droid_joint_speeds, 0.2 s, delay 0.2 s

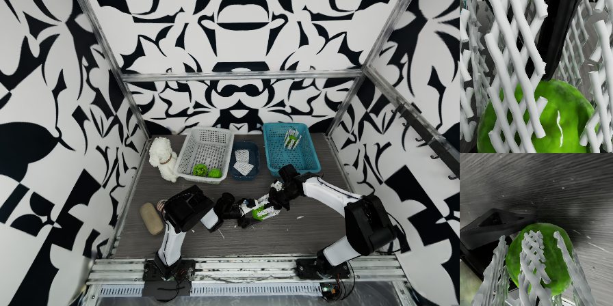R joints 23 90 54 -45 -37 43, 229 -100 82, -10 60 -79, -31 -78 -55, 0. L joints -44 117 33 61 35 14, 224 -60 27, 12 -93 -34, -99 -13 0, 69. Camera -127 63 907, 63 0 -78, -1 -100 0

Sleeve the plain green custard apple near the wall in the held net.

[0.00, 0.00, -0.01, 0.01, 0.00, 0.01, 1.00, 0.00, 0.00, -0.01, 0.01, 0.00, 0.00, 0.36]
